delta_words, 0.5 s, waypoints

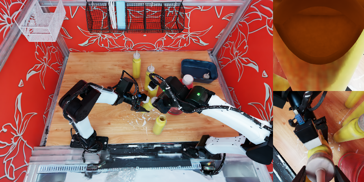R 109 655 333, -43 83 37, 67 1 74, 42. L 79 779 363, 90 35 -25, -31 11 -94, 49. Camera 871, 1 86 51, 100 -1 0

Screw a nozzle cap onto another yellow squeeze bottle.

R right 1 down 4 away 1 cw 2 close 2 L down 1 away 2 tipaway 0 close 4
